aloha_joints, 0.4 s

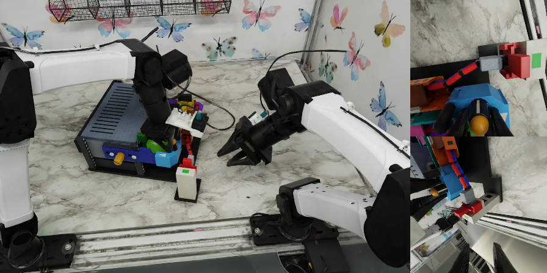R joints 14 46 37 -62 -41 46, 122 -157 161, 8 71 -70, -38 -63 -68, 30. L joints -53 111 95 -68 12 57, 205 -27 131, -11 -18 -98, -93 38 3, 29. Camera -307 -70 685, 69 -6 -72, -10 -100 -1
[-0.929, 1.943, 1.651, -1.191, 0.202, 1.003, 0.30, 0.247, 0.801, 0.651, -1.083, -0.723, 0.806, 0.32]

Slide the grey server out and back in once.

[-0.927, 1.914, 1.643, -1.178, 0.224, 0.962, 0.30, 0.247, 0.801, 0.651, -1.083, -0.723, 0.806, 0.32]
